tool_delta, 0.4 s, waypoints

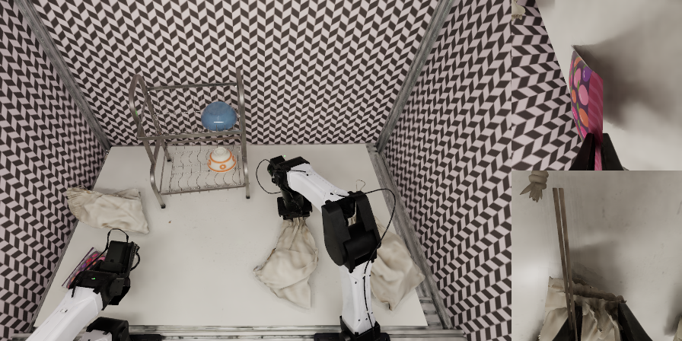R 132 823 470, 22 98 -1, 97 -22 4, 35. L -451 822 278, -65 69 33, 61 73 -31, 4. Camera 889, 0 78 63, 100 1 0

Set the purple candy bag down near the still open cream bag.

R501498512501500504465 L499504500498500500496
